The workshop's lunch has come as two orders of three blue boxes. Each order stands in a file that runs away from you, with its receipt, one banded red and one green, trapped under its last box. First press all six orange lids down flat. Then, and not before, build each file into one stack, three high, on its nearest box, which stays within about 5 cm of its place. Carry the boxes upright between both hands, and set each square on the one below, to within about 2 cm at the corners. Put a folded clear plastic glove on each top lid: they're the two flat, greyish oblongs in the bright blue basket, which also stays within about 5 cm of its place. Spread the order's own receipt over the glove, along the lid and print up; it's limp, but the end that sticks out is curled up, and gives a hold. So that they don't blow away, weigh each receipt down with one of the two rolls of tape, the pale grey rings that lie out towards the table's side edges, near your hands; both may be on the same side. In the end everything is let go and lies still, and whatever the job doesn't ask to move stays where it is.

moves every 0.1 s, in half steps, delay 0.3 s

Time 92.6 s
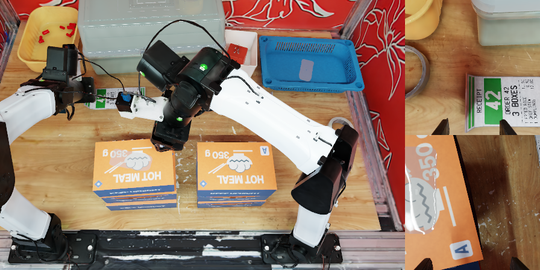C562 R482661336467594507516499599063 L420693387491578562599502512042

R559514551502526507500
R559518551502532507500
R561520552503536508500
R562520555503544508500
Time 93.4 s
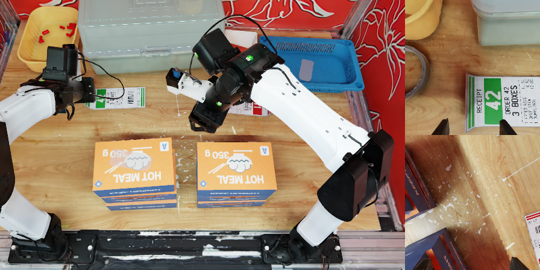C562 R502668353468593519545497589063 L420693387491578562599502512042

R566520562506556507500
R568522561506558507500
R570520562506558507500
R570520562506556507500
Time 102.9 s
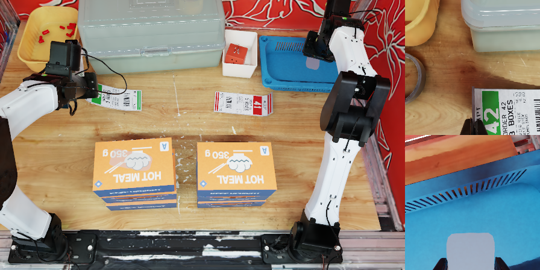C562 R595693434515586548595500470037 L421692389492578563599501512001

R501516498496500500490 L500506496
R499514497 L501506496
R499508497498500499504 L501504498
hold
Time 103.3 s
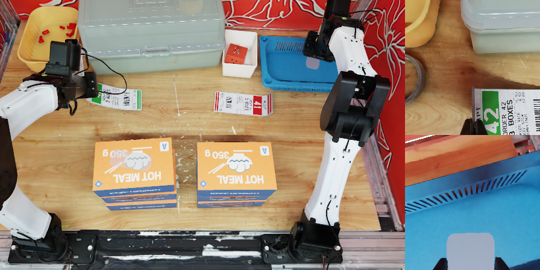C562 R595694434515587548595500470037 L421692389492578563599501512001

R501494498
R501494498
R501494498500500500490
R482476486500486500490 L499484502500500485500
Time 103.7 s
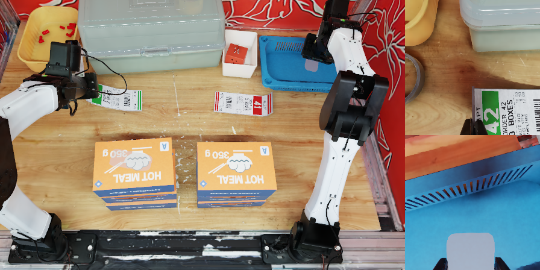C562 R595696434515587547595500470037 L422692389492578562599501511001

R463460473500470500504 L498468506501500470500
R450442459503458499500 L504442501502500458500
R440416457507450498500 L507416498506498453500
R433402456510446497500 L520404487506498457500
R428408454510442497500 L532406474504500463500
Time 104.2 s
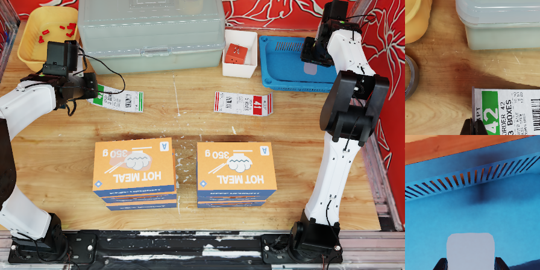C562 R592698430510589544598500478037 L421691389499579562599492511001

R426428443505440498500 L534418462498500471500
R427442435500440500500 L532426457495500479500
R431446430500440500490 L532430450493498484500
R432446428500440500490 L533432449493498491500
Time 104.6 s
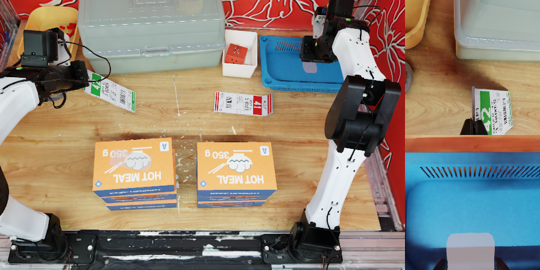C562 R583685423499587549600500503037 L424677387513574566596474510001

R430446421502440501504 L537432446494498493500
R431448419502442501500 L535434445495498496500
R431452415502442501500 L528436445494496498500
R433454413500442500500 L524436445494494500500
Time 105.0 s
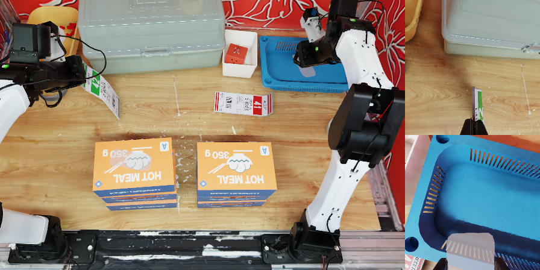C562 R574679413486587547596500529037 L429666380518573566595469509001

R435458410500442500490 L521436446493492502500
R435462408499442502504 L519438445493492502500
R437466404499444502500 L519440445493492502500
R437466404499446504500 L518442445493492502500
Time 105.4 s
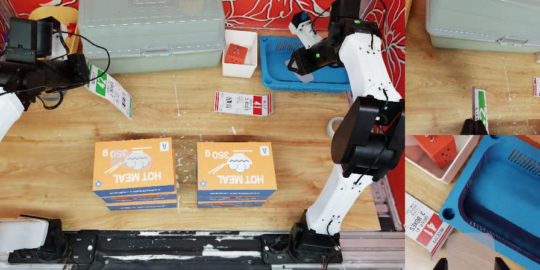C562 R565673401475587543585498553037 L435655372519573566594468508001

R435468403499448504490 L518442443493492502500
R436468402497450503490 L516442444492492503500
R435472399497454503490 L514442443492490503500
R436474400497456503490 L514442443494490504500
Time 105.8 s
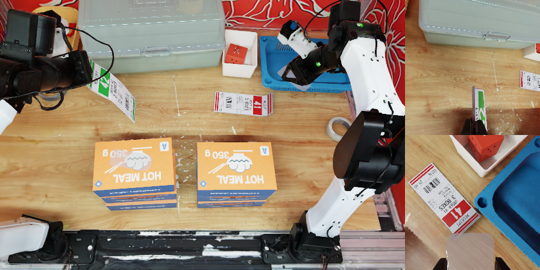C562 R557669388466587535570498572037 L441644364520573566594468507001

R437476398497460503490 L512446442492490503500
R440478401496462505490 L511448444492488503500
R440480401496464505490 L511452446492488503500
R442482402494466504490 L512460447490488503500
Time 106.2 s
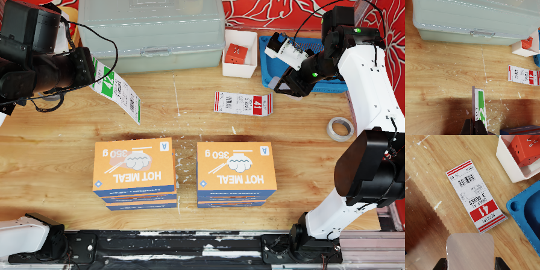C562 R549665374460587528553497585037 L446633356521572566594468506001

R443484400494468504490 L514470443489488500500
R443486400494472504490 L513472439491486496500
R445488401494472504490 L515484435491486490500
R445488401494474504490 L516492433494486483500
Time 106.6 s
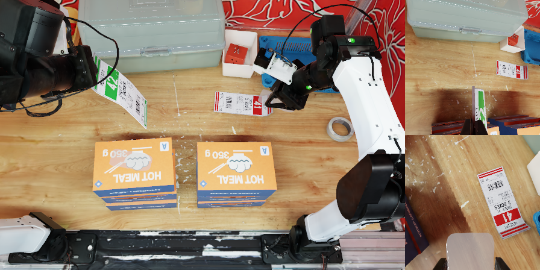C562 R540663361456587521538497592037 L452622347523572566594466505001

R448488404494474504490 L513514434496484473500
R448488402494476504490 L510528435497484464500
R450488403492476503490 L511540444500484457500
R452490404490478503490 L519536458502482451500
